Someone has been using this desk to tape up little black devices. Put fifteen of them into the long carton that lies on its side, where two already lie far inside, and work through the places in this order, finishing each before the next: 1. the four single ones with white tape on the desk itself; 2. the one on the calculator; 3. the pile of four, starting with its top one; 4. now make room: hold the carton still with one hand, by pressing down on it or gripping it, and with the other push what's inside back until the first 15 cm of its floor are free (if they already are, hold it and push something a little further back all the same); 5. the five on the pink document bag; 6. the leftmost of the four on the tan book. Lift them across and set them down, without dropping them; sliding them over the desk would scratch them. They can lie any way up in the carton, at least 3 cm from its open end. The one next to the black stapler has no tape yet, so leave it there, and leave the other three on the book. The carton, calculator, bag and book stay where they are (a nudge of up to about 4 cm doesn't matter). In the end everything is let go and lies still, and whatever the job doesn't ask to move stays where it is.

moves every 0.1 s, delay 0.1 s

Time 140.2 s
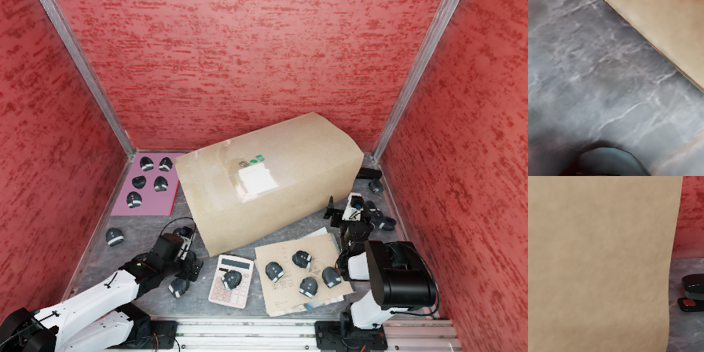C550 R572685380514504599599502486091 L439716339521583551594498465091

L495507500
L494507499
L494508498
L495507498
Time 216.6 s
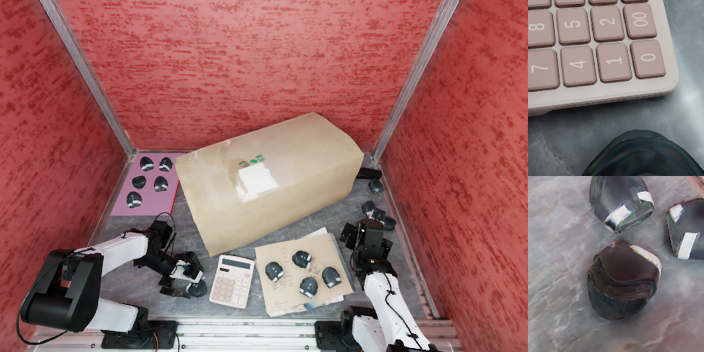C550 R586697353537561570589499454090 L449715317563574476464500407082

L505504492496498497500
L504501494497498497500
L504500494497498497500
L504500494497498497500
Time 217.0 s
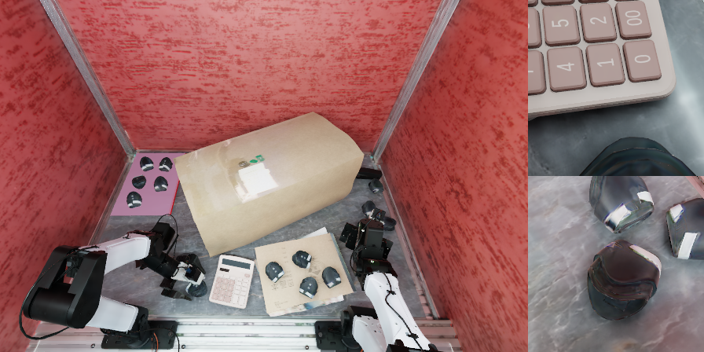C550 R586697353537561570589499454090 L449717317563574475464499407082

L504500494497498497500
L503500494497499497500
L502499497498499498500
L501499499
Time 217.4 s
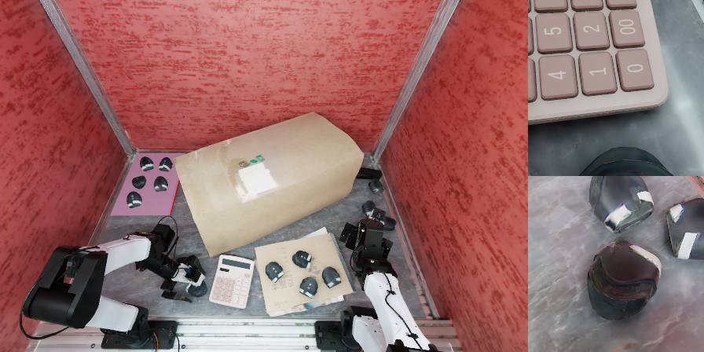C550 R586697353537561570589499454090 L450717316565572474465498406082

hold
hold
hold
L499501499500500500460
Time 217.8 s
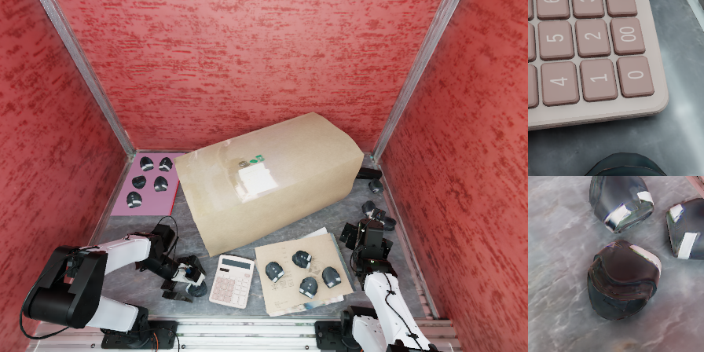C550 R586697353537561570589499454090 L450716316566571474466498406082

L499501500500500500460
L499501500500500500460
L500500501501500500460
L500500501500500500460
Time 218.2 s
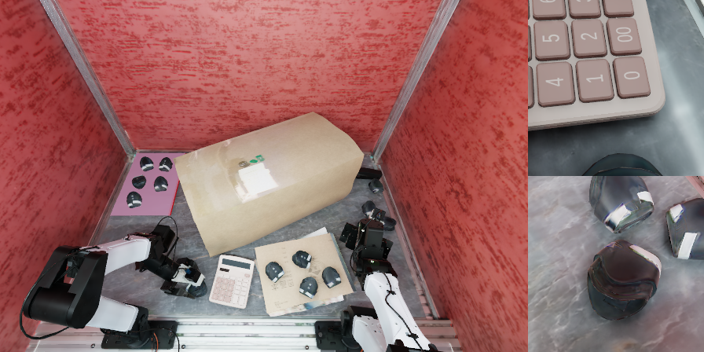C550 R586697353537561570589499454090 L450717315566571474466497406054

L500500501500500500460
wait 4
L499494496498500501490
L498489491495500501490
L498483490495502501490
L498477492497503501490
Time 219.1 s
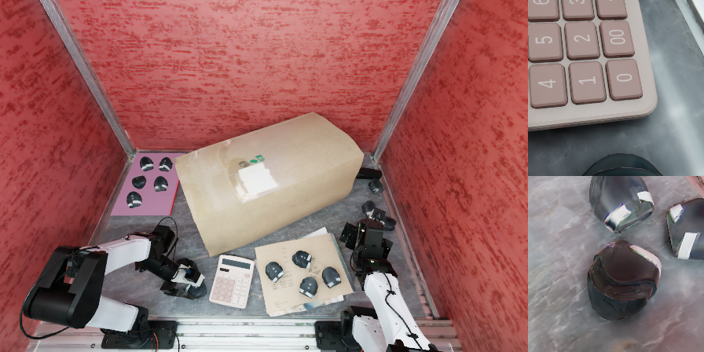C550 R586697353537561570589499454090 L450715313565570471466493406054

L499470511501492497490
L498466527504481494490
L491466546506467490490
L486468558507457488490
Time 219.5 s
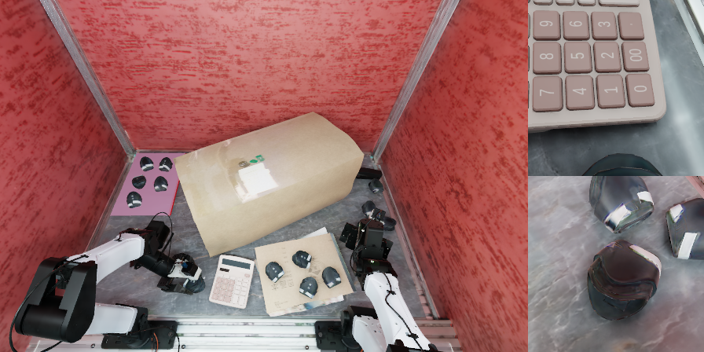C550 R586697353537561570589499454090 L448706322573568489485499401054

L483475560507458488490
L483481556507462489490
L484489551505468491490
L484492550504472494490
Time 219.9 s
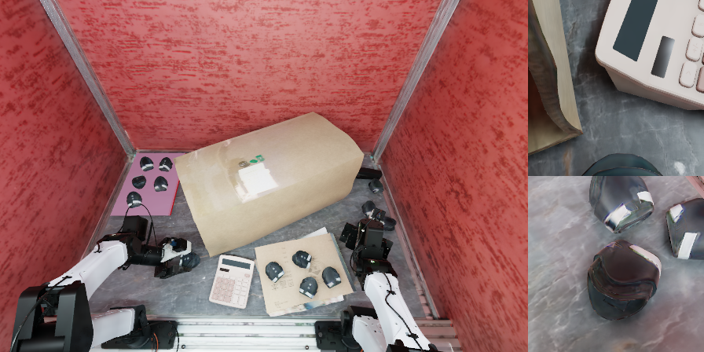C550 R586697353537561570589499454090 L443703336576562518520503402054

L485491550506475496490
L486491551507477497490
L487492553507477498490
L487493556507476499490
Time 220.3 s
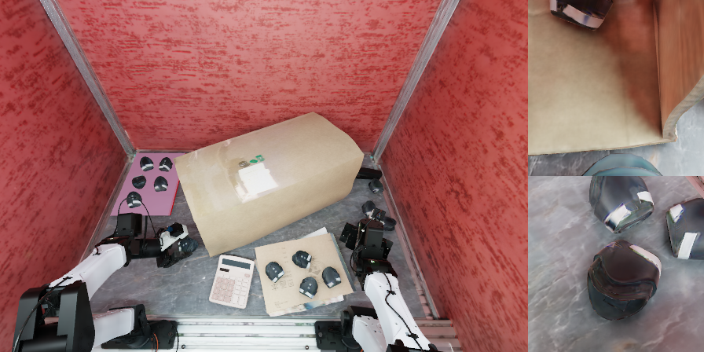C550 R586697353537561570589499454090 L440701348574558535541503409054

L489491561508474499490
L492490565509473499490
L495489567509472497490
L495487568509471496490
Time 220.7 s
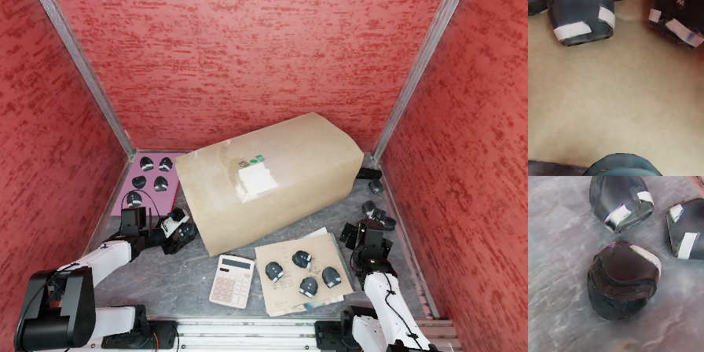C550 R586697353537561570589499454090 L440704363564557551562501421054

L498485572510469494490
L500481576512468492490
L507483577511470493490
L512485575510472493490
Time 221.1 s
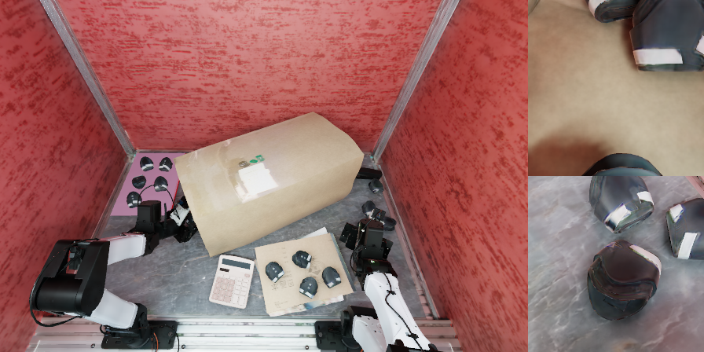C550 R586697353537561570589499454090 L444709379554557562578496437054

L518494561506479498490
L520503548502485501490
L520500540502490503490
L521496537504493503490
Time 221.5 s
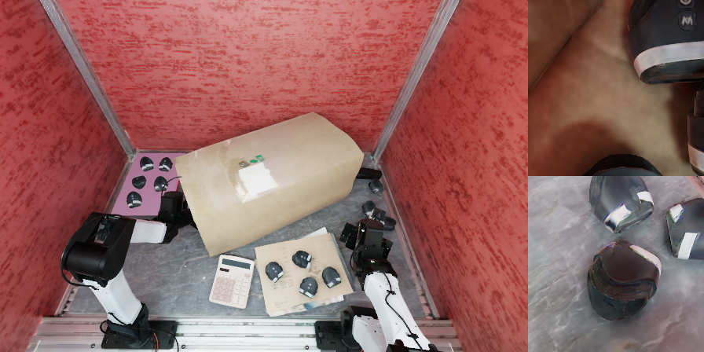C550 R586697353537561570589499454090 L452714389548560564583494444054

R500505503497499502500 L519490534506494502490
R500509505493499505500 L519489531506495501490
R505514518488501508500 L516493525504496502490
R510513530486502510500 L514497522503497503490
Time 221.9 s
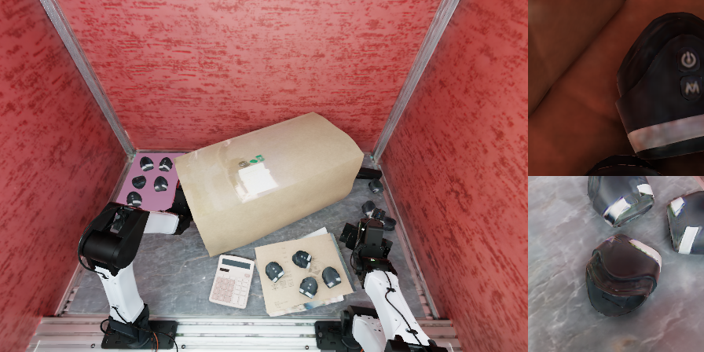C550 R587699355536565567588499453090 L458714396546561565583495445054

R519515548490503509500 L513497519504498502490
R524517557495503507500 L514496518504499501490
R522520548500502504500 L511496514504499501490
R518523538503500501500 L508497511504498501490
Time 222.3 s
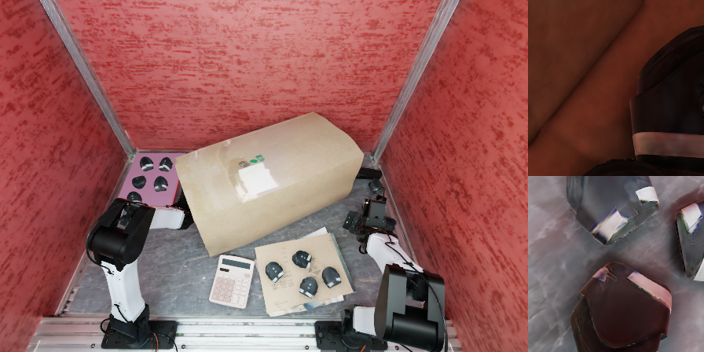C550 R595707369534576555586499448090 L461714400546561565583496445054

R511523523503500500500 L505497507503498501490
R507521516 L504497507503498500490
R504519509500499501500 L504497507503498500490
R503520503498499501500 L504497507504498500490
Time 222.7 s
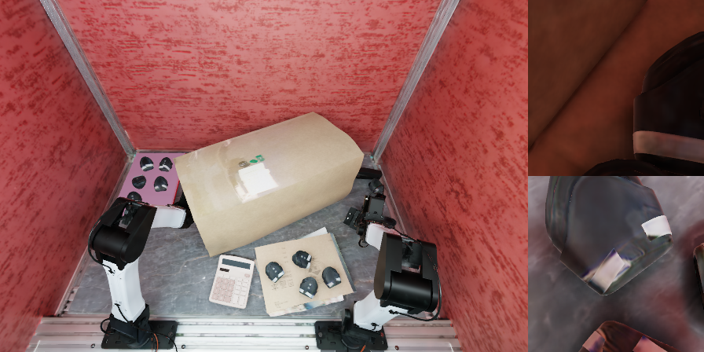C550 R598714374535576555585500447090 L462714400546561565583496445054

R501517499497499501500 L503497507503498500514
R500512499 L502497506503499500511
R499507500 L501497504502499500510
R499507499 L501497501
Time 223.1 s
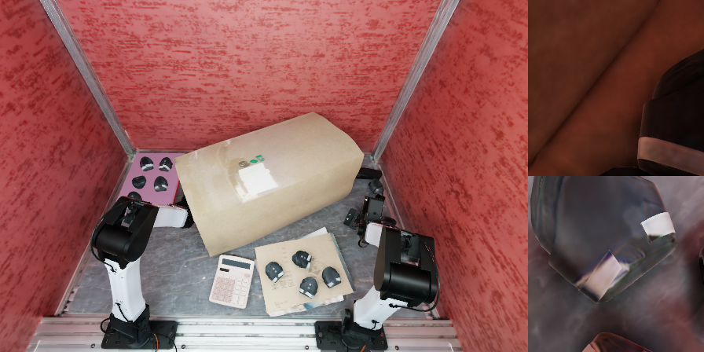C550 R598716374535577554585499447090 L463714401544560567584498446065

R499507499 L500497500
R499507499 L500497500
R499507498 L499497500
R499505498 L499497500
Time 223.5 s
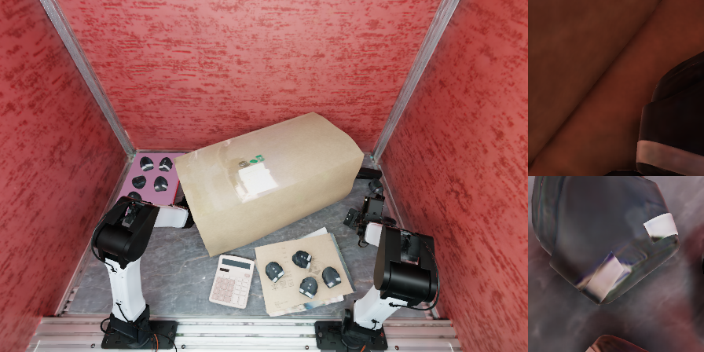C550 R598717374534577554585499448090 L463714402544560567584498446065

R499503498 L499498500
R499502499 L499498500
L499498500
L499498500
L499498500
L499498500
L499498500
hold
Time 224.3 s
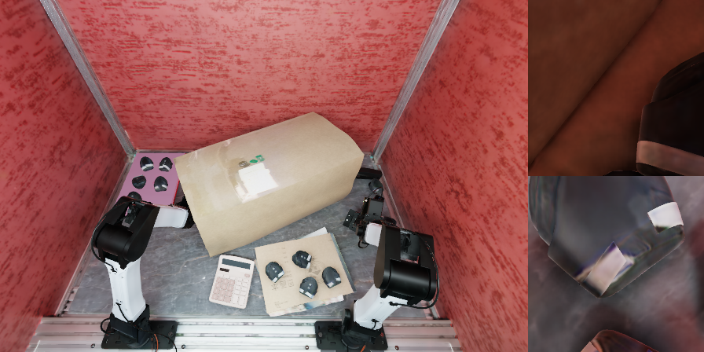C550 R598718373533578554585499448090 L463714402544560567584498446065

hold
hold
hold
R500500500500500501460
R500500500500500500460
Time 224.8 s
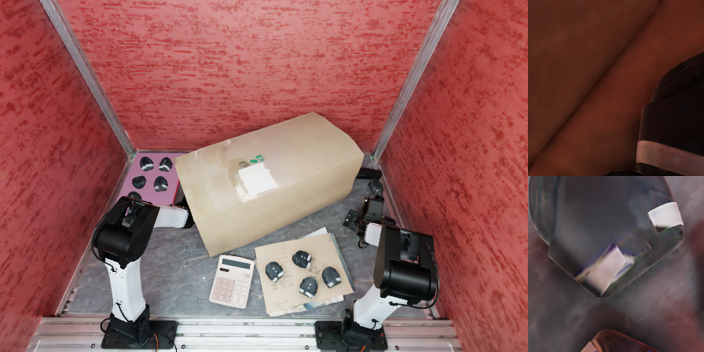C550 R598718373534578553585499448064 L463714401544559567584498446065

R500500500500500500460
R500500500500500500460
R500500500500500501460
R499500500500500501460
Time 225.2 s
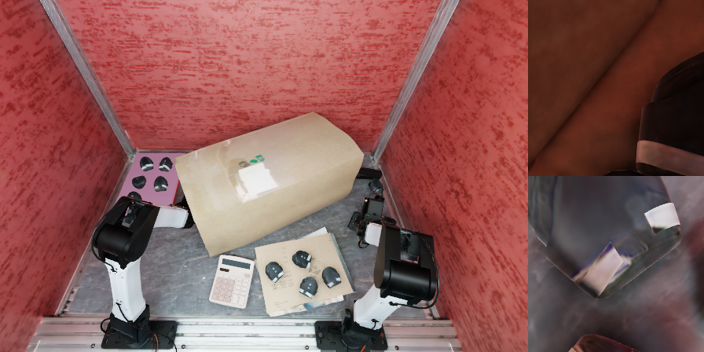C550 R598718373534578553585499448057 L463714401544559567584498446065

hold
hold
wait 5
R500493500502500500490 L500492497503501498500
R500487500504500499490 L499485493507502496500
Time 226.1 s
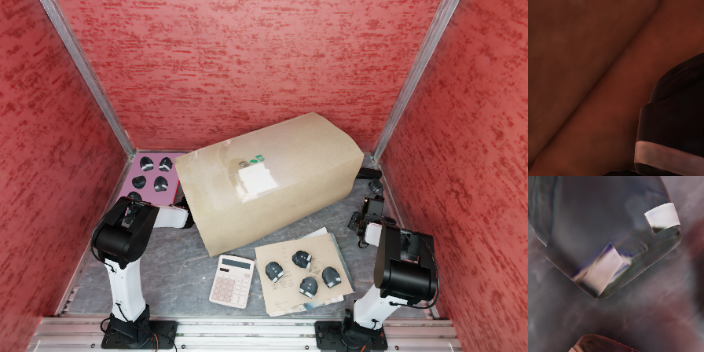C550 R598718373534578553585499448057 L463714401545559567584498446065

R494476494505498499490 L492478484509504495500
R488466488506495498490 L487473480512505494500
R470461481504488497490 L471478466507507497500
R454465476501481497490 L460485454503509500500
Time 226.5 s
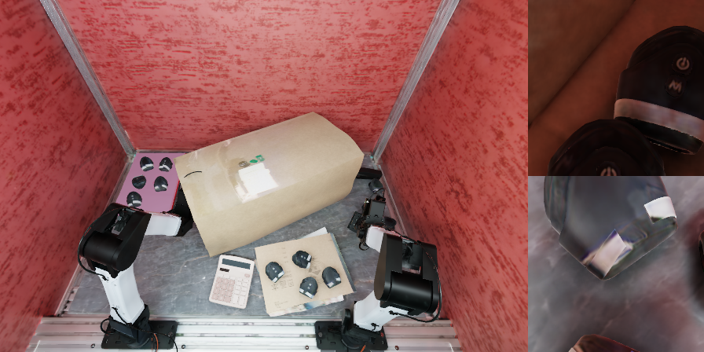C550 R594709370531574559588501453057 L456708390550553568581497442065

R433475471497472497490 L454489448498510502500
R423483466494467497490 L455492445494511504500
R419488464494464496490 L463495452492510504525
R419491463494462495490 L471499455490510504525
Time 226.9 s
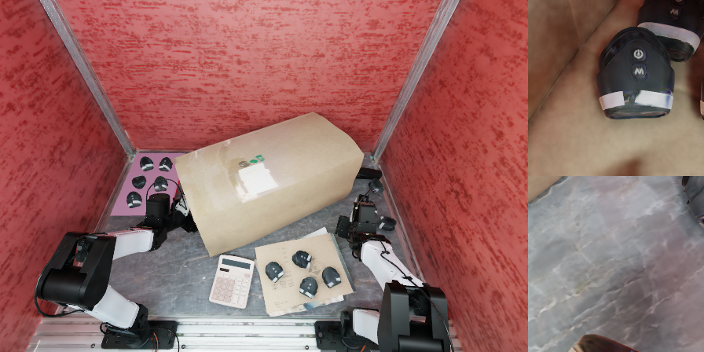C550 R572702363513575565598500481057 L441701378552554567579499439076

R421493463495460494490 L479502470492506503514
R422493464496459494490 L482502482494501502500
R423492464499458494490 L490506490495500501500
R422490465501457494490 L495507494496501500500
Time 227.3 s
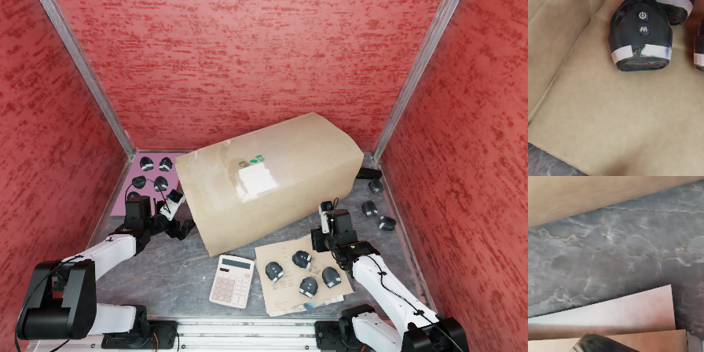C550 R544700352487577562597496526057 L434698372551557564578500438089

R420484469504457496490 L499507496497501500500
R417479472507458497490 L500507497497501500500
R414476475508460500490 L500506498
R413478474507461501490 L500506498
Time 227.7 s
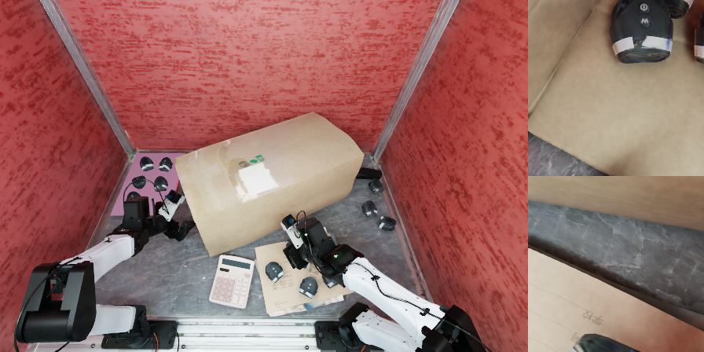C550 R518698340463579550574492567057 L434698372551558563578499438089

R412480474505465503490 L500505499
R411479475504468505490 L500504499
R409480475503472508490 L499504500
R408481475501475510490 L499503500
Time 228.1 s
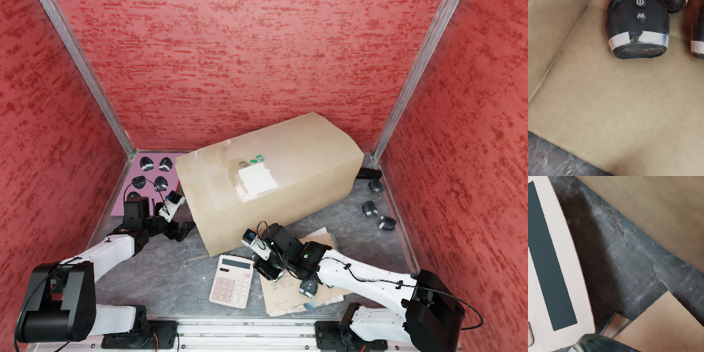C550 R491697330449580532545493589057 L434699371552558562578498437089

R406484475500478511490 L499502501
R404485476500479512490
R404490478500482514490
R405494479500483516490
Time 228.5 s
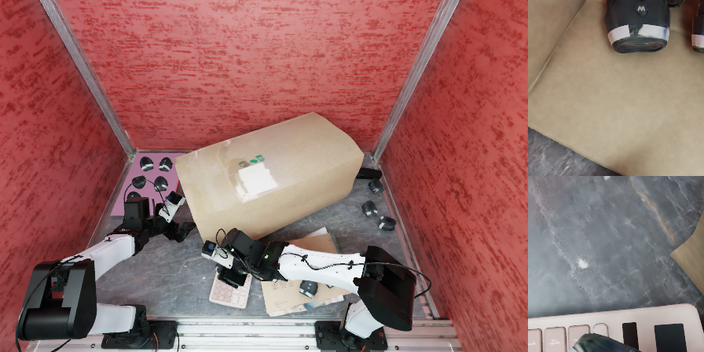C550 R463698323439577517525499597057 L434700371552559562578497437089

R419506485502487514490
R432515490503491513490
R454520495503495510490
R469521499503498508490
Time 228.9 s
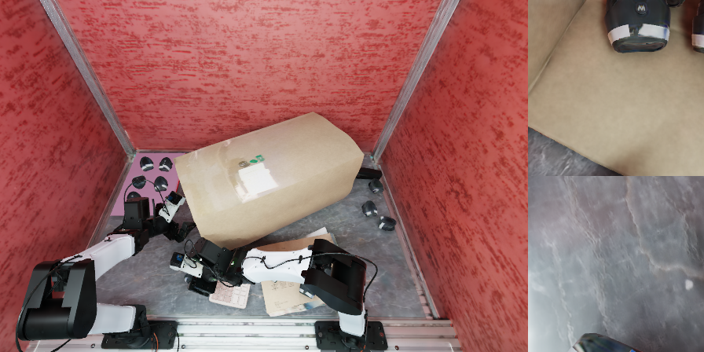C550 R443710319434574509514501599057 L434700371552559562578497437089

R478513501503499507490
R483509500503499506490
R488510498502499504490
R493513496501499501490
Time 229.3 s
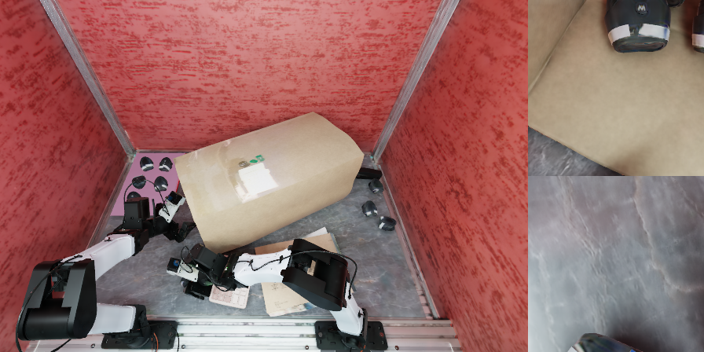C550 R441715319432573509514500599057 L434700371552559562578497437089

R495510496
R496505496
R495500496
R495498497501499503490
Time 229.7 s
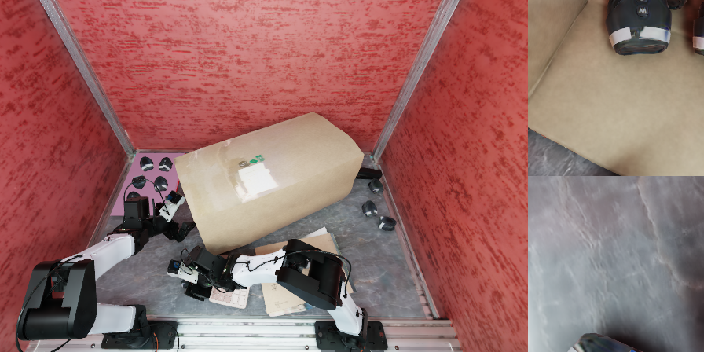C550 R441718319433574509514501599057 L434700371552559562578498437089

R495498497
R495499496
R496499497501499502521
R497500497501499501521
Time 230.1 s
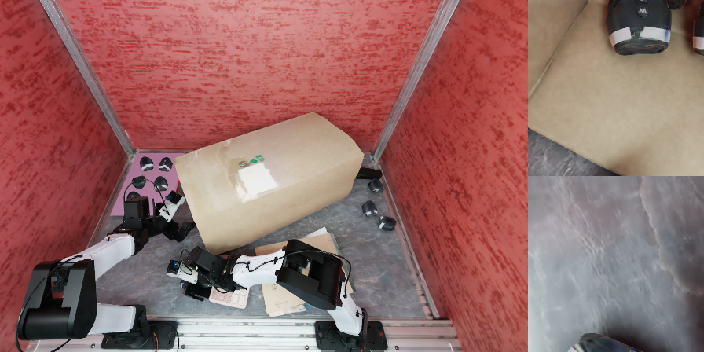C550 R440717318432573509513500599057 L434700371552559562578498437089

R499501499501500500519
R501502501
R502503501
R502502501
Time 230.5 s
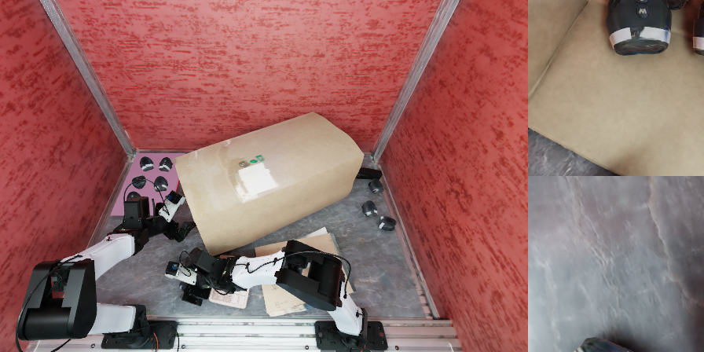C550 R439717318431572509512500599076 L434700371552559562578498437089

R502502501
R501501501
hold
hold
hold
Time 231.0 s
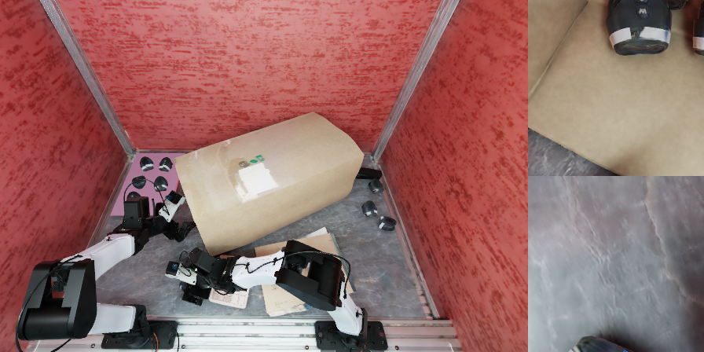C550 R439717318431572509513499599076 L434700371552559562578498437089

R508499497498500497500
R514497495498499495500
R524483494498499494500
R530464494499499495500
R541443500501502498514 L501505487497504502492
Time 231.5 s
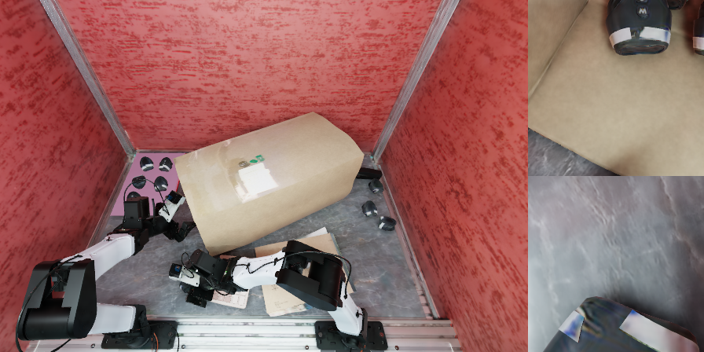C550 R445718316437578507513501599076 L434700371552559562578498437089

R550433507503504500514 L502509475493508505492
R565442516503509500507 L501506463492512507495
R576456525503514498500 L501499455493514509500
R583473530502518497500 L500492455495514509500
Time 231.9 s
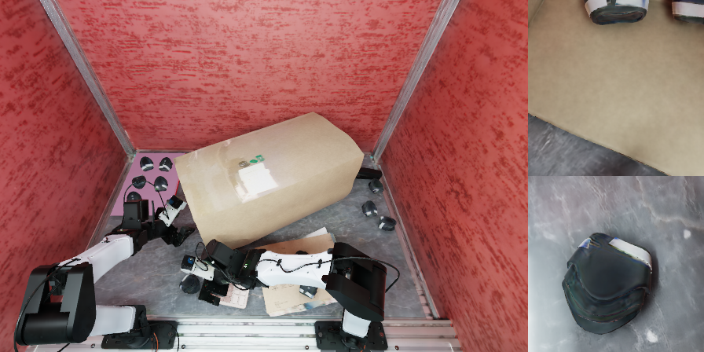C550 R462699319437576514520499598090 L434701364553565554573498431082

R584481531502519497500 L499491456496514509500
R584487532502521498500 L499494461496512507500
R583489533503523498500 L499496465496510506500
R582491533503526499500 L501497470496509505500
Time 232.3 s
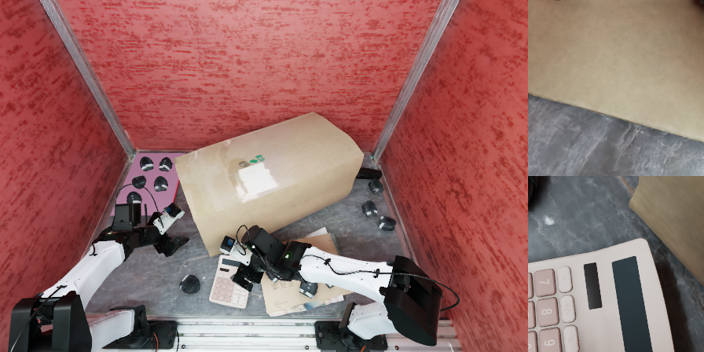C550 R489696330444578529541496591090 L433697354553570548565503424082

R581493533502528500500 L501497474496508504500
R580494534502531501500 L501497477497507504500
R579495534501533502500 L501497477497507504500
R578495535501535503500 L501497477497507504500
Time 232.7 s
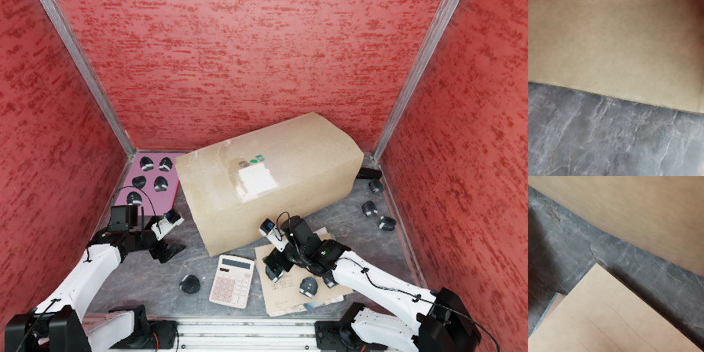C550 R515695342457577547569494572090 L432696349553573543559504420082

R578494536501536503500 L501497477497507504500
R578493537502537504500 L500497478497507504500
R578491537503537504500 L500498477496507505500
R579491536504537504500 L500498477496507505500
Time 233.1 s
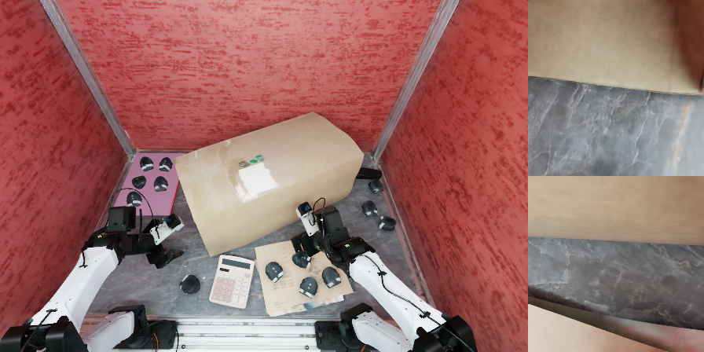C550 R541694354478576561592495538090 L433695344553576538554505416082

R579490538504536504500 L500498476496508505500
R580488539506534503500 L500499476496508506500
R581483542508533503500 L500500475496508507500
R581479543511531502500 L499500475496509507500
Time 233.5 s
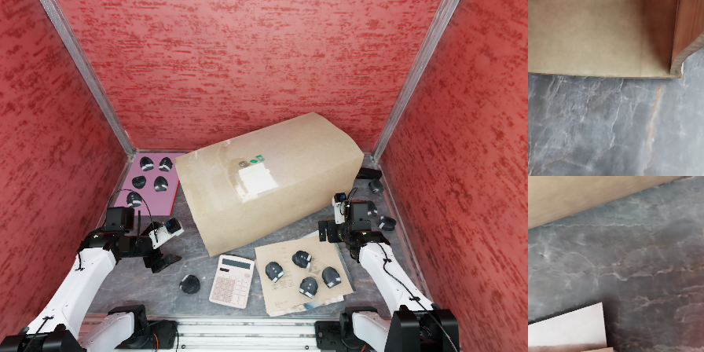C550 R568698363502578562600497500090 L433693339553578533547506412082

R581478543511529501500 L499500475495509508500
R572480537511524500500 L500500475495510508500
R564481532510520500500 L501500474495511508500
R545483522508513499500 L501500472495513508500
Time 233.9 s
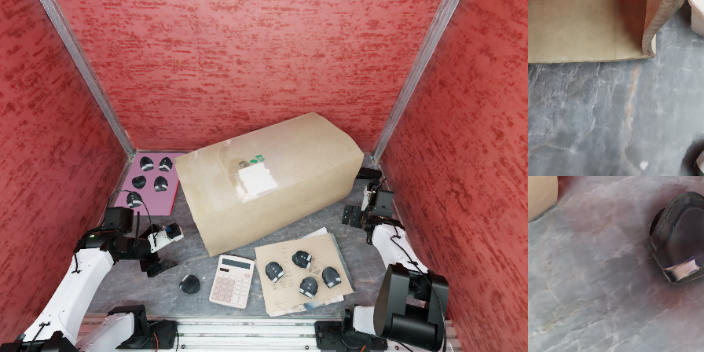C550 R594698373520576561595499470090 L433692334550582527538506408082

R532485516506508499500 L501499472494513508500
R517485510505504499500 L501499472494514508500
R510485508505503499500 L502499471494515508500
R507485507505502499500 L502500470493516508500
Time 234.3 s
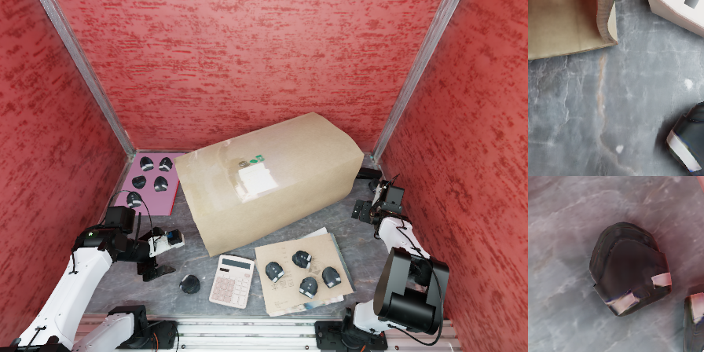C550 R598698374522576561594499466090 L433690330548585520527507404082

R507485507505502499500 L501500469492516509500
R507485507505501499500 L501500469492517509500
R507484507505501499500 L500500468491517508500
R506486506504501499500 L500500468490518508500
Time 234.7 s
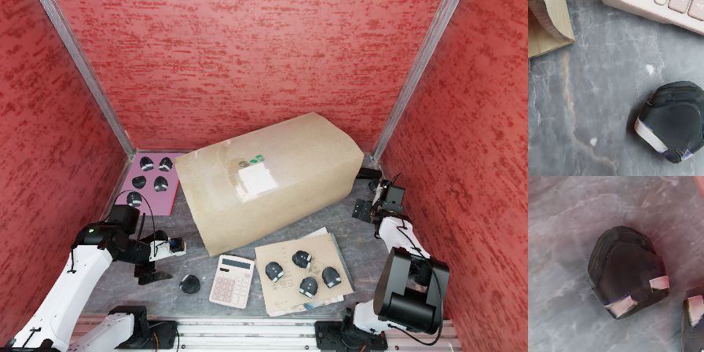C550 R599696376524575562594499465090 L435689324545589509509505401082

R503491504503501499500 L499499467490519508500
R501495502 L502498473492517506500
R500497500 L503497479494513504500
R499498500 L502499483495508503500
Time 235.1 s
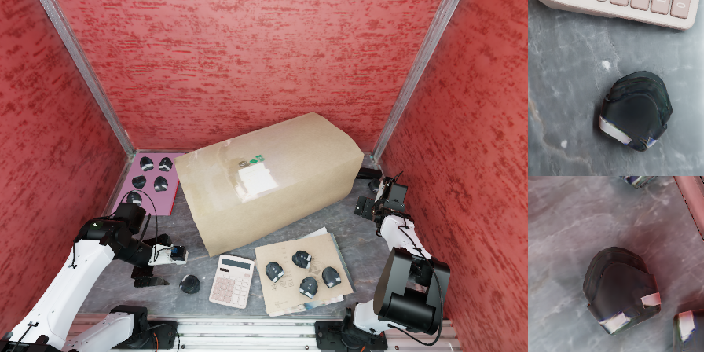C550 R600695376524574563594499465090 L436687320542591500495502400082

R499498500 L500501486495505503500
R499498500 L498502487495503503500
L498502487495502503500
L498502488495502503500
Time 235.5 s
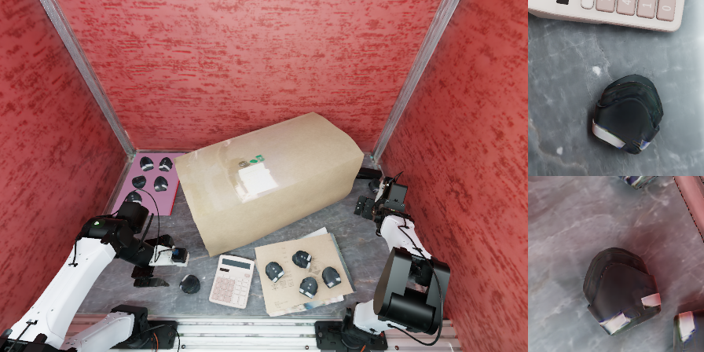C550 R600695376524574563594500465090 L436687320542591498493502400082

L498502488495502503500
L498502490496501502500
L498501493
L499501496
